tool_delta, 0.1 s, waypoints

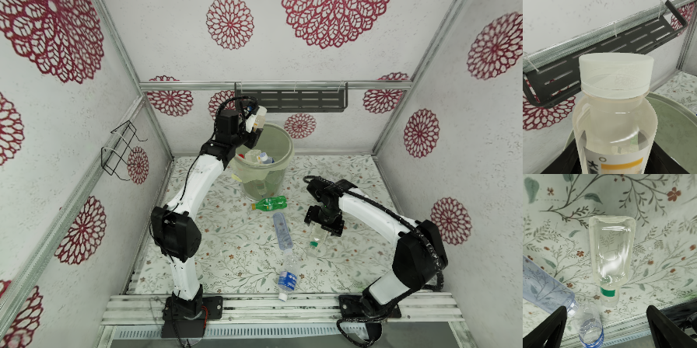R 223 773 366, -1 100 -1, 90 1 -44, 86. L -29 516 652, 45 30 84, 82 22 -53, 53. Camera 892, 0 77 64, 100 1 0

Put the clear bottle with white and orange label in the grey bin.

R501501500499500500499 L518468545519528472459
